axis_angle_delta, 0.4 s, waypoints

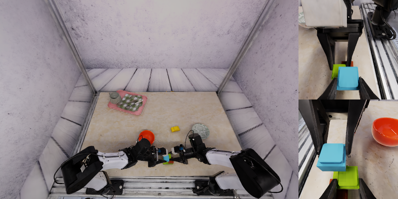R 156 -79 57, -3 89 -46, 100 3 0, 31. L 136 -28 91, 3 -87 -49, -100 -3 -2, 31. Camera -95 51 895, 65 1 -76, 1 -100 0

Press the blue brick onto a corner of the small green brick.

right position: 0.0 0.0 0.0; rotation: 0.28 -0.64 0.72 0.1; gripper: 0.0
left position: 0.3 -0.3 -0.6; rotation: -0.13 -0.52 0.85 1.3; gripper: 0.0
